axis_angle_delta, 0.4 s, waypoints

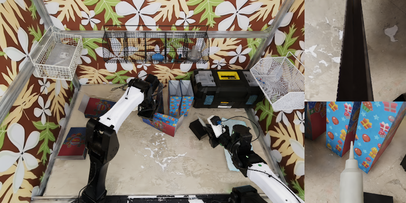R 302 -202 161, 80 45 -40, 54 -83 15, 17. L 361 60 165, 3 -23 -97, 90 -41 13, 26. Camera -107 68 878, 62 -1 -78, -1 -100 0

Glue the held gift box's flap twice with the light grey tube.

right position: 3.7 -0.7 -3.6; rotation: -0.09 0.95 -0.29 14.7; gripper: 1.3
left position: -0.9 -0.7 0.9; rotation: 0.13 -0.33 -0.94 12.4; gripper: 2.3
